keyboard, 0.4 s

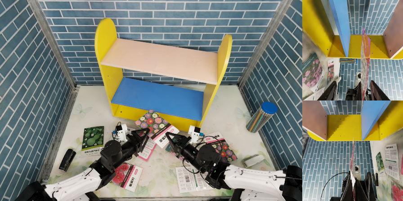R 81 667 365, -70 1 71, 1 100 -1, 4. L -14 685 378, 71 7 70, 5 -100 5, 53. Camera 882, 1 77 64, 100 -1 0

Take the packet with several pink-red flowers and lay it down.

R> f1 x4 L> d2 f1 w2 x53
